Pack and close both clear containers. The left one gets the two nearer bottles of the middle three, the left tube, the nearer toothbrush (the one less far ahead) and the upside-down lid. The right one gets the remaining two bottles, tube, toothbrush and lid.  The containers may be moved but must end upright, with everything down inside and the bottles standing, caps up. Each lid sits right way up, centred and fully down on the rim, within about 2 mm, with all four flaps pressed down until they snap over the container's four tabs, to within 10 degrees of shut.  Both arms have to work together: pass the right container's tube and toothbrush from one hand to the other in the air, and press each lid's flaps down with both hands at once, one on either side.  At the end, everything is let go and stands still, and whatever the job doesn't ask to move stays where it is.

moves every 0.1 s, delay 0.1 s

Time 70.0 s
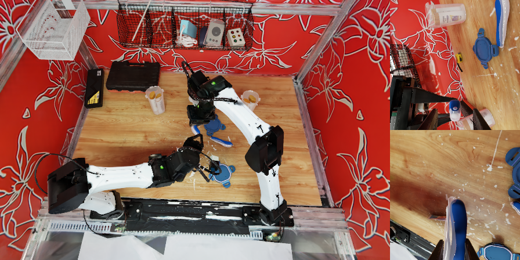C561 R498688358467594498591533524024 L505684341540536584472592474037

L499498500
L500497500
L500497500
L500497500
L500497500
L500498500
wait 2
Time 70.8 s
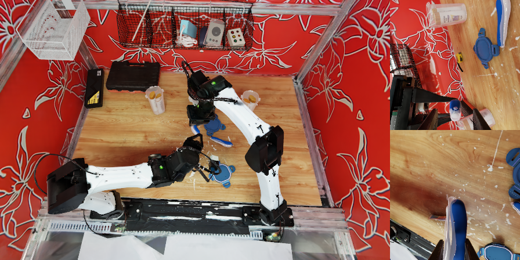C561 R497688358466594498591533524024 L505684342540536585472592474037

hold
L501500505502498500500
L502500509504496499500
L501502512503497499500
L500506513502497500500
L499507511
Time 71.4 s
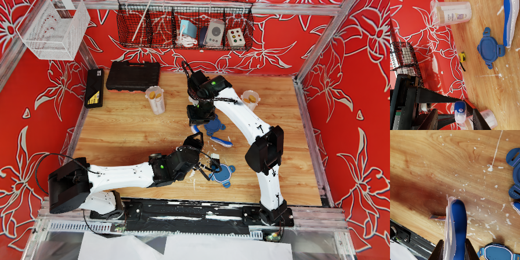C561 R497688358466594498591533524024 L505683344539533586475594476037

L499508509
L499510508
L499511508
L499513507499500503500
